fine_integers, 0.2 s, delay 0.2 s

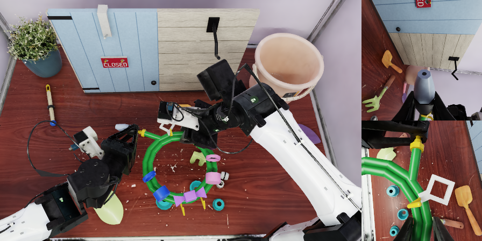R 261 -58 238, 8 49 -87, 99 -15 1, 26. L 269 70 229, 89 -41 -20, 19 -6 98, 23. Camera -7 -7 861, 44 -6 -90, -2 -100 5
26132,-5796,23771,-20849,-18026,-5617,2557,26935,6953,22924,15401,10097,8038,2255

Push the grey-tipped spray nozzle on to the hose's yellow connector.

26219,-5596,23935,-20783,-17980,-5710,0,26808,5821,23192,15203,10098,8045,0
